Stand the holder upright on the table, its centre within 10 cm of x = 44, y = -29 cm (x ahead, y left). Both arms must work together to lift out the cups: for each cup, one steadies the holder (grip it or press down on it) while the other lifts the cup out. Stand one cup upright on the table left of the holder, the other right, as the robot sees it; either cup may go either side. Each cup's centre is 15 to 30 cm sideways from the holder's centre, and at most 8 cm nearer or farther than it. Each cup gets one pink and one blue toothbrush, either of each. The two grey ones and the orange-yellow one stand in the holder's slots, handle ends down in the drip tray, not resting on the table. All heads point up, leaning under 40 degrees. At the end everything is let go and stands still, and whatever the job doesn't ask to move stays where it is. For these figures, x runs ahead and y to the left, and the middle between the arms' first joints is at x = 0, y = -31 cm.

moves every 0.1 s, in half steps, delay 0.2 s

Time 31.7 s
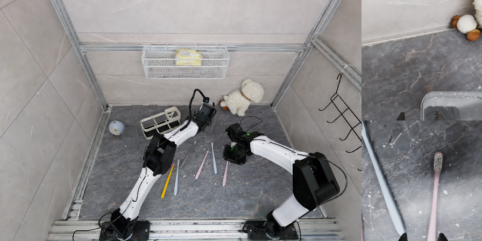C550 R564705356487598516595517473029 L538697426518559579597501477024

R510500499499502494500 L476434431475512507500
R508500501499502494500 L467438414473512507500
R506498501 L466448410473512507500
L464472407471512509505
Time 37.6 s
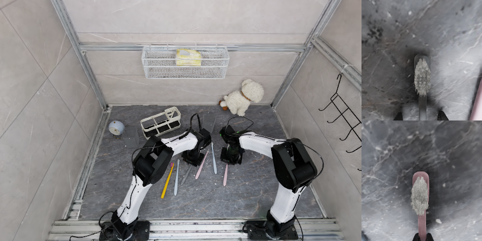C550 R566718358499600502595502470007 L518723357500600500587500451028

R491400545541490495495 L502506500
R490404549539490494495 L500506500
R489402559543490495495 L500506500500498500472
R487400565545490495495 L500506500500498502472
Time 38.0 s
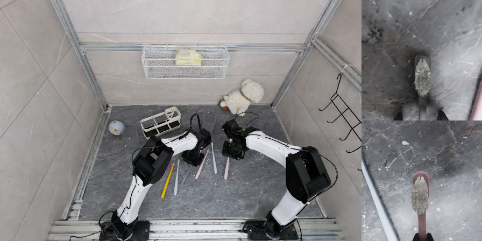C550 R566704363499598520596507473007 L518723357500600500588500452028

R484398567547490495495 L498506498500500502490
R481384580553488496495 L500474502506498499495
R480370590559486497495 L500444504515498496495
R477358600565486497495 L494404521530498487495
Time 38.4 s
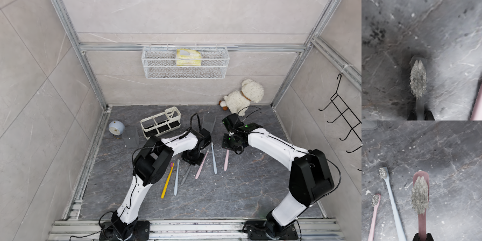C550 R565694371500594535597508477007 L518723358500600500588500453006

R476350604569486498495 L490364539544498481495
R476346604571488498495 L484334569555498474495
R483376577555492498495 L489364561547498479495
R483372577556492500495 L480376572546498481495
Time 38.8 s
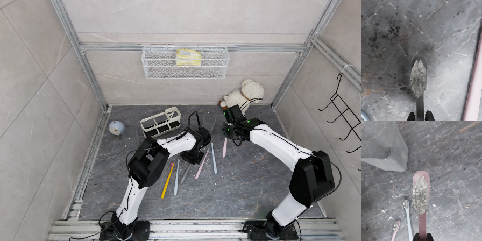C550 R562681385498583556598511486007 L518715359504599510588501453006

R480370586559492498495 L467390579546498483495
R476358604566490499495 L458380592552498482495
R478382586556492500495 L467390575546500483495
R483410581550494500495 L476388570546500483495
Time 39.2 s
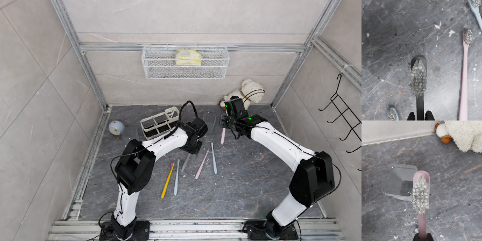C550 R559668395495569572599513494007 L517701370513595529590501456006

R487430577546496499495 L481396564542502485495
R486430587548496501495 L479396566544502485495
R488432571542498503495 L480408552536502486495
R489430565546496503495 L476398556540500484495
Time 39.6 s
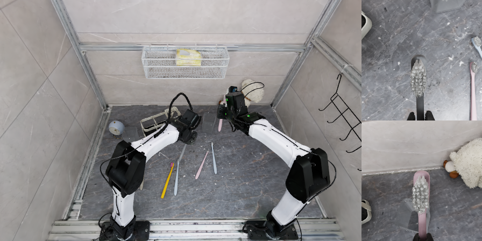C550 R556661407492555583599513501007 L513691381519587545590502457006

R485432563550496504495 L477390558542500483495
R484438567554494504495 L477380564546500481495
R488454551542496503495 L480392550540500484495
R492474539538496500495 L480388550540500482495
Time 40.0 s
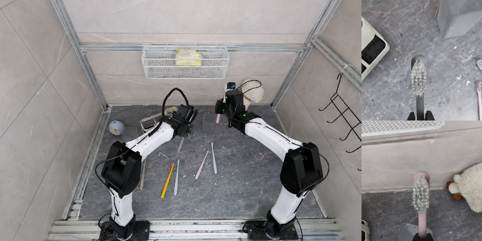C550 R555657416491541591599512504007 L510684389523580555591502459006

R490480533538494500495 L482382552544502481495
R490484535542494501495 L479372560549502479495
R493482527534494502495 L481382546542502483495
R494480521526496501495 L483378546542502483495
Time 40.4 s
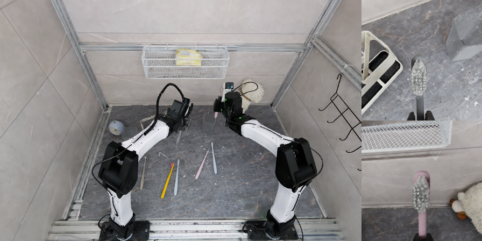C550 R554658422490529595599511508007 L507677398525571566592503461006

R494472517520498502495 L484372551546504481495
R494476517516498504495 L479362562551504478495
R494480515512498503495 L482372552546502481495
R494476513512498503495 L481376558548502481495
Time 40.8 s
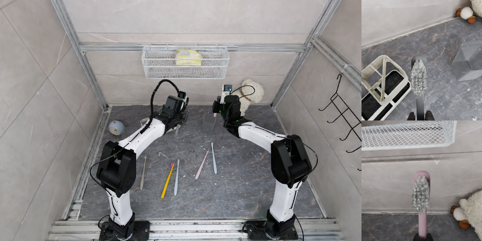C550 R553662426489524597599509509007 L504670406528561574593502463006

R497464510514498504495 L483380566550502481495
R495456508516498504495 L479380580553502480495
R495454508516498504495 L470402589559500478495
R495454508516500504495 L468420585559500478495
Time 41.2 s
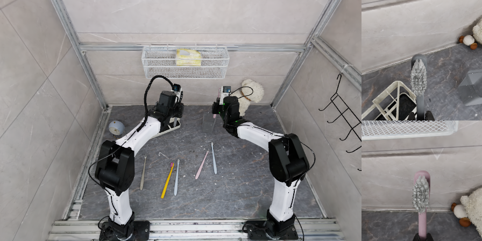C550 R553665426489525596599509509007 L501662415531547582593501465006

R495460506514500504495 L477430566554502482495
R498472504510500503495 L485444549550502483495
R498486500 L490450533548502485495
R498494500 L491454525544502487495
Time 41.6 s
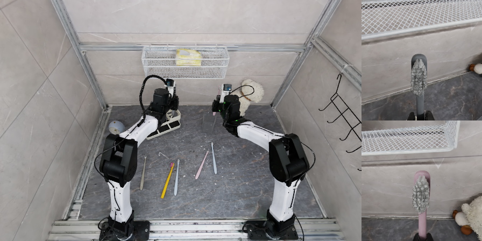C550 R553661427488521597599509510007 L496659428531531590595499468006

L488454521540502488495
L486448515535502490495
L487446511529502491495
L489450507523502494495
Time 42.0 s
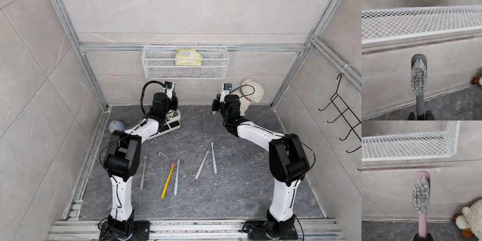C550 R553659428488519598599510510007 L495661434532517593595499468006

L491458507519502496495
L491464509517502496495
L489462511517502496495
L489462507514502498495
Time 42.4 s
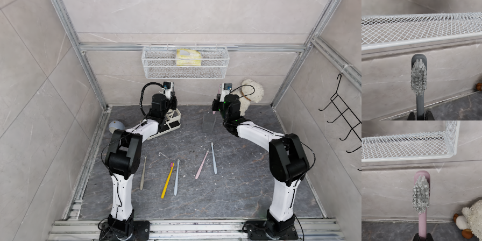C550 R553659428488519598599510510007 L494661436532511594595498468006

L493458505514502498495
L498448500514502498495
L498444500517502496495
L498442500517502496495
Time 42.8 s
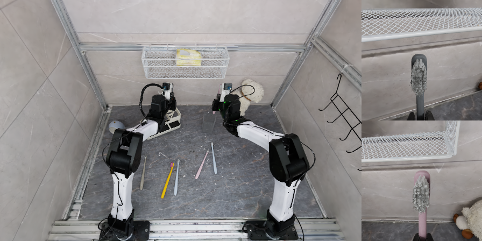C550 R553659428488519598599510510007 L493664437532512594595498468006

L498442500516502498495
L496446500514502498495
L496454498512502497495
L494466497508500499495
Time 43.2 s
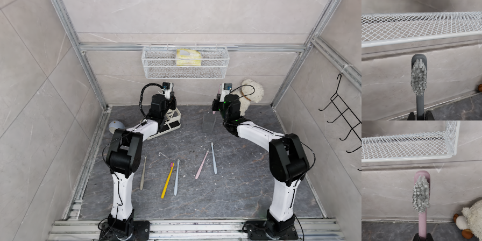C550 R553659428488519598599510510007 L493662437533510594595498467006

L496474496
L498478496
L498480496
L498480496
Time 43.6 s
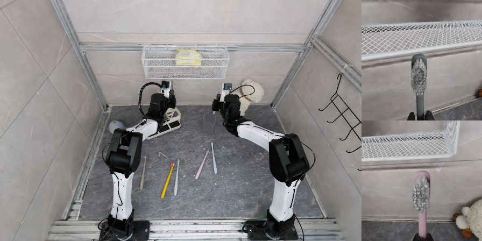C550 R553659428488519597599510510007 L493659437533507594594498467006

L498482496
L500490498
hold
L500506500
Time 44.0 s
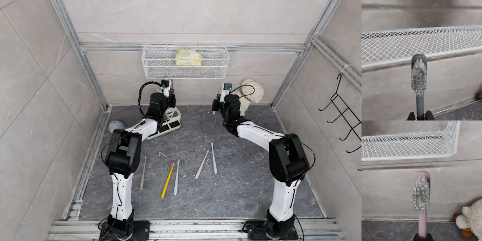C550 R553659428488519597599510510007 L493657437533505594594499467006

L500508500
L500510500
L500508500
L500508500
L500508500
L500508500
L500508500
L500508500
R500512498504500500495 L502518502
R496524496506500503495 L502526504496500502495
R495552491506500503495 L503540508494500501495
R494586485 L505554511492500501495
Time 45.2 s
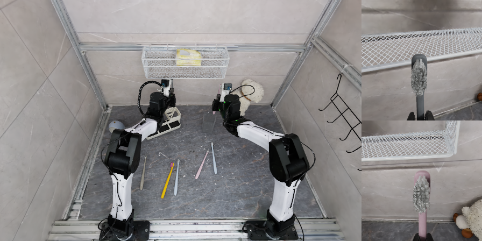C550 R553659428488518598599510510007 L493656437533504594594499467006

R495588487 L505556513492500501495
R491598489 L503578510492500501495
R489596487 L503596508494500501495
R491580487 L503596506
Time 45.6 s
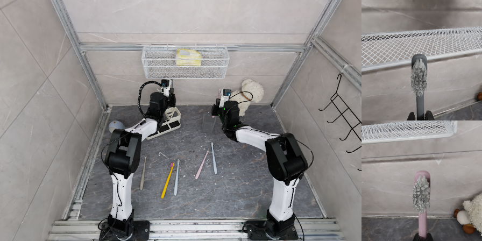C550 R553666426488517598599510511007 L493656437533505594594499467006

R494582485 L502612502
R496578485500502500495 L500618500
R498574486 L500614498
R498572486498502500495 L500612498
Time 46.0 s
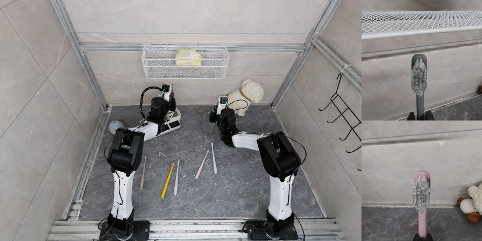C550 R551677425487518598599510511007 L493665437533506594594499467006

R499554488 L500592498496500500495
R499538488496502500495 L500574498
R501528490 L500556498
R501526490 L500548498496500500495
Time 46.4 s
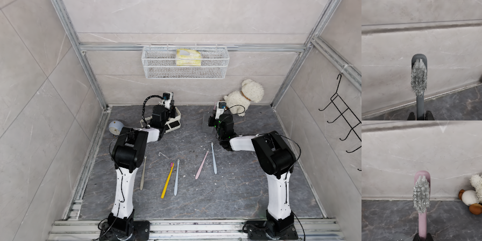C550 R551685424487518598599510511007 L493679437533508594594499467006

R501526490498504500521 L500548498
R503526490498504500521 L500550498494500501495
R505520474496502500515 L500550498494500501521
R506512460492502499500 L500550498494500501521
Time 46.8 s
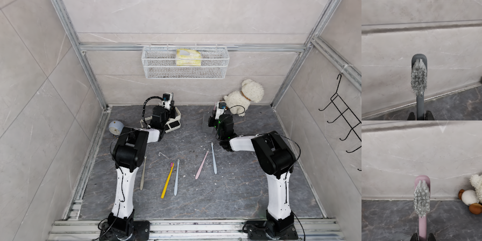C550 R551685424487518598599510511011 L493679437533506594594499467006

R509508439482502498500 L494538481492500501515
R508486424476500497500 L486516466492498501500
R507480418466500498500 L476496449488490499500
R507494418458500497500 L469476438484484498500
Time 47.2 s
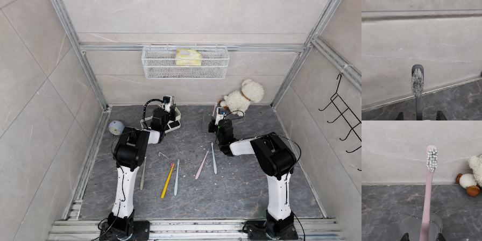C550 R551692416488525596599509510026 L492685435533510594594499467026

R507520418448502496500 L456478441476472495500
R508546414442500494500 L449476450472466495500
R508560412439500491490 L446482460469462492500
R506558412439500491490 L442498461464460494500
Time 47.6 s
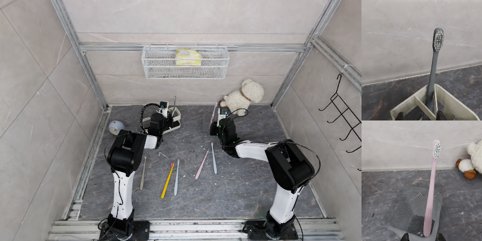C550 R551687407487537592599511509026 L488688427527519594596497473026

R502550412440498493495 L440510465460458494500
R497536415442498496500 L440518465458458495500
R497524419444498498500 L443516467458458495500
R497518421446498500500 L449504472462458496500
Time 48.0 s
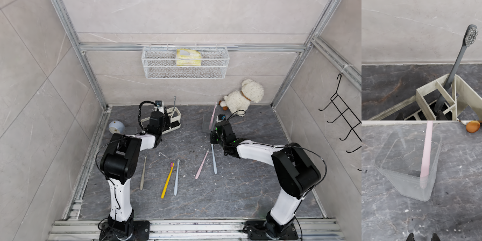C550 R551698393490565575600508506017 L479688421509534593599492493026

R501508438460498500500 L464484482476468497500
R501508438460498500500 L468476482478468498500
R500506442460498500500 L470474481478470498500
R497500451464498500500 L474470483480472496500
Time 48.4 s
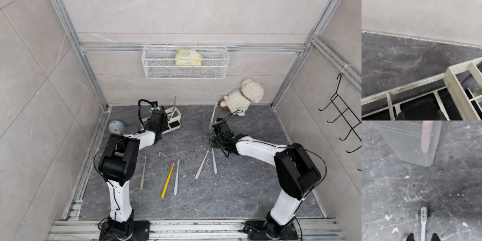C550 R551703384491580559600508504017 L472694418494552585599492512026

R497502453464496500500 L476472483480472496500
R499512454460496498500 L476480481478472498500
R501518454460496496500 L478482483480472498500
R504518460466498496500 L484488484484478500500
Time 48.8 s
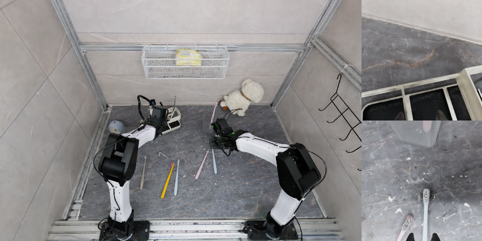C550 R550702380490588547599509504017 L469692417486560579597491524026

R506516460464498496500 L486500484480478502500
R506514462460498496500 L485506486476476501500
R504512466462498496500 L487504490476476501500
R506512464456498495500 L487498489484482502500
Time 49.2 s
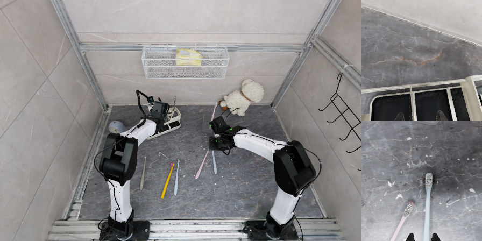C550 R549704376490593536600509504017 L468689417480564574594491533026

R510512463450500494500 L489498487490488503500
R512508469458500495500 L492500485492492503500
R518506468470500497500 L493498489496494504500
R522504464478500496500 L495494493498494504500
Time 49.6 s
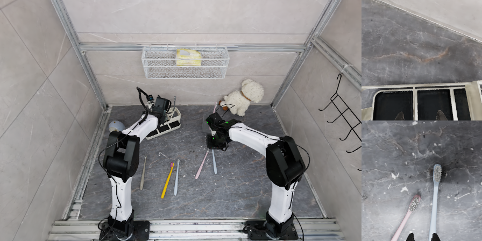C550 R546705376491597521600509504017 L467690417476570567591493540026

R519500470482500496500 L494492495498494504500
R517498476486500496500 L494492495498494504500
R514498479488500499500 L496492498
R512498485490500499500 L496496498
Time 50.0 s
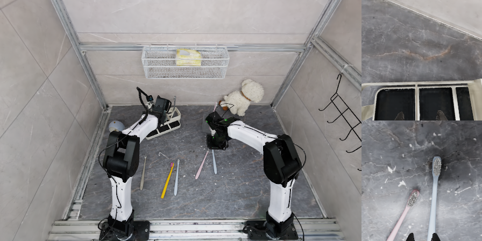C550 R547706374492599514600508503017 L467690416475571566591493541026

R509496491494500499500
R504496496
hold
hold
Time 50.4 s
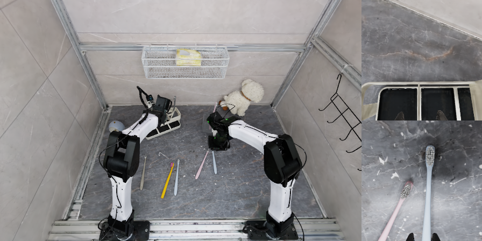C550 R549706372493599509600507501017 L466689416473571565590495543026

hold
hold
hold
hold
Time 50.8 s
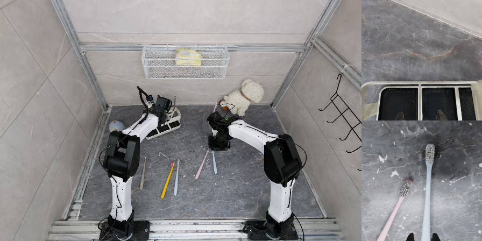C550 R549706371492599509600507502017 L466690416473571565590495543026

R499518506498500498500 L500514504498500502500
R499538510494502495500 L497530508496500502500
R499560512489502493500 L495544511492500503500
R503578510485502492500 L491552511492498503500
R505572509487504492500 L490544513494498501500
R505560507489504493500 L493536511494498501500
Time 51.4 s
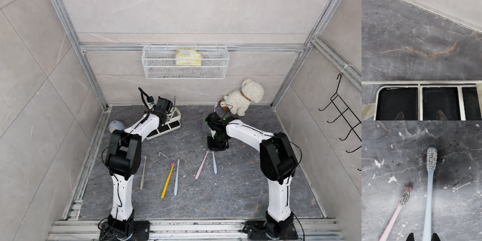C550 R548711373494600505600506502017 L466694417472573563590497543026

R499540506494502495500 L493522511
R497530506 L491514511
R500520502 L489508505
R502516502 L489504505
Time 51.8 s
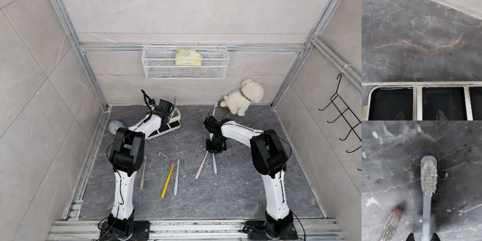C550 R549719373498600500600502501017 L466701418471575560590500543026

R502514500 L491502505
R502514498 L494502503
R502514498 L494502503
R502514498 L498504502
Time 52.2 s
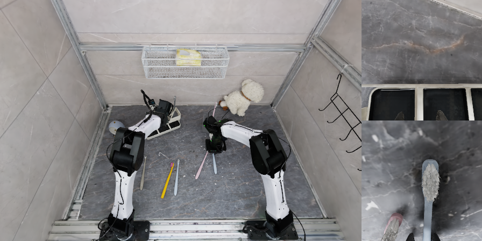C550 R549720374497600500600503501017 L466701418471574560590500544026

R504512498496502498483 L500504498498502500475
R504508498498502498483 L500506496498502502475
R502476502506502499494 L501490494496502502491
R500448504514500500494 L501478492
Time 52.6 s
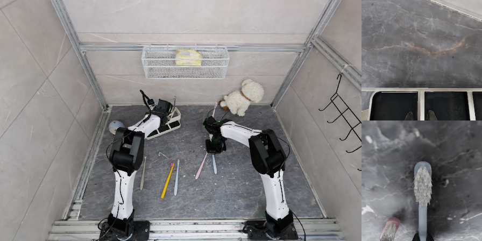C550 R549721374498600500600502501007 L465701419470574560590500544006

R500408516532498502494 L520456484496504500500
R499370526548498505494 L539434478498508500500
R498354538556496506494 L563438473502510498499
R491358547555496508494 L586442467506514497499
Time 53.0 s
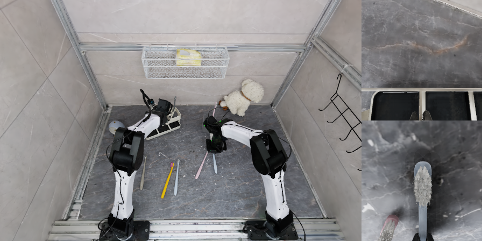C550 R550719374499600502600501501007 L465701418470575559590501544002

R489384545548496505494 L592444466510514497499
R493402542544494503494 L584444465510514497499
R493400545544494503494 L570444468511510495499
R491392547548494503494 L556444470513508495499
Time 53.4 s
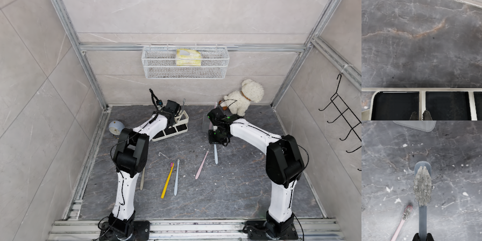C550 R549700381495596528600505502007 L478700413475577559593503536002

R488382551550494506494 L545450475513508495499
R488376555552494506494 L539460478513508495499
R486376557552492506494 L538464484515508496499
R485368559553494508494 L529474491513506495499
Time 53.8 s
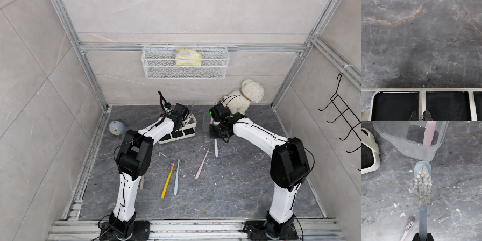C550 R549691388494590543600505504007 L487700409479577560595503530002

R485358563557494508494 L519484492510504497499
R487352563557494510494 L509490493508502499499
R486350567559494511494 L505494491506502499499
R486348569559496511494 L503498488
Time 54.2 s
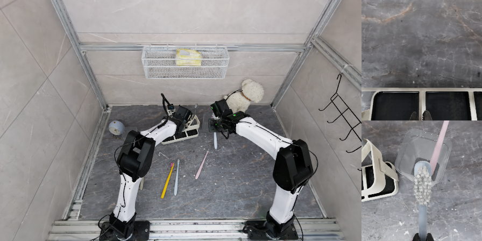C550 R548683394492583555600505508007 L491701408481576562596501528002

R488350569559496511494 L502504486
R491356578561498511494 L502504486
R492366586561498511494 L502504486
R494380586557498510494 L502504484
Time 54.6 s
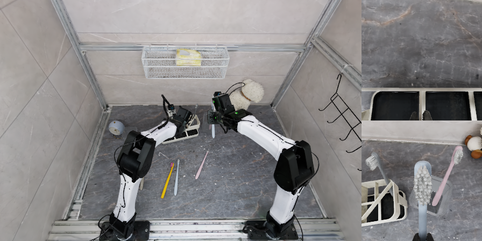C550 R545670404487569571599506513007 L491701409481574565596500527002

R492406594561498511494 L502504484
R489432597565498511494 L502504486
R488462587567496510494 L500506484496500500525
R492482572569496510494 L500506482494500501525
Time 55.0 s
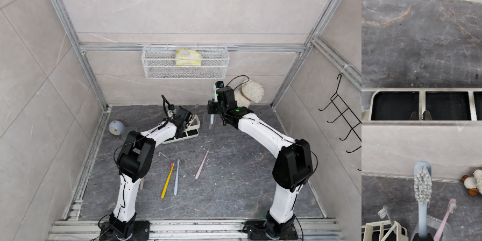C550 R544659416483550585599507515007 L492701409481573565596500527002

R494488556553496508494 L498486478492500501517
R493476545540496506494 L501464474492502501500
R495450530531496508494 L503442456486506498500
R496438514525498507494 L509420439480512496500
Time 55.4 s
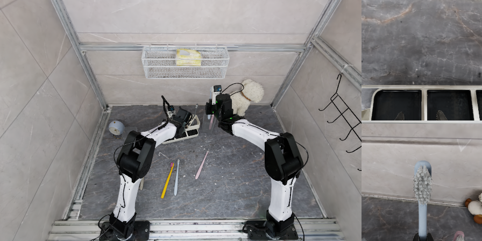C550 R543668427482533593598504517007 L491702408481574564596501527026

R495436508521498506494 L515414439483512494500
R495444506517498506494 L520426428485514490500
R496448504517498506494 L522452412483516490500
R496448504517498506494 L519476400479516490500
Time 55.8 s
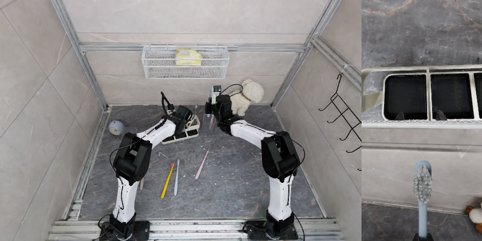C550 R543667429482528594598504518007 L491695401483579559597503524026

R496452504515498506494 L518498393477516491500
R498462502512498503494 L518510395475516491500
R498470500508498503494 L518514397477516491500
R500480498 L517518399477516489500
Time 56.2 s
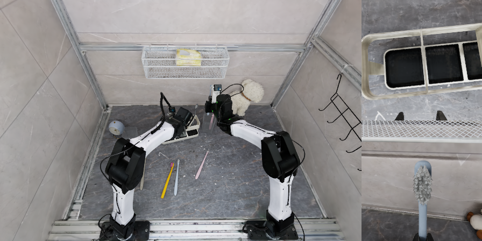C550 R543664430481523595598505519007 L494693389490584553599501517026

R502486498 L517518399477516489500
R502488498 L517520401477516489500
R502490498 L517522401477516489500
R502490498 L515522403477516491500
